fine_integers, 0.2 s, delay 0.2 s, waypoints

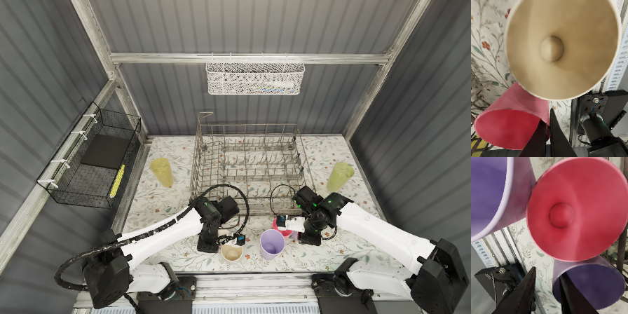R 141 -177 96, -3 13 -99, 97 -25 -6, 34. L 121 151 103, -4 3 -100, -99 12 4, 4. Camera -118 68 884, 63 -1 -77, -2 -100 0
14129,-17669,9638,-23898,-18405,-871,3354,12081,15150,10297,20713,-23489,-704,414

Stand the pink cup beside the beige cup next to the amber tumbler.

14551,-17583,9466,-23961,-18240,-999,3400,12858,22025,18298,23709,-19824,-17,0
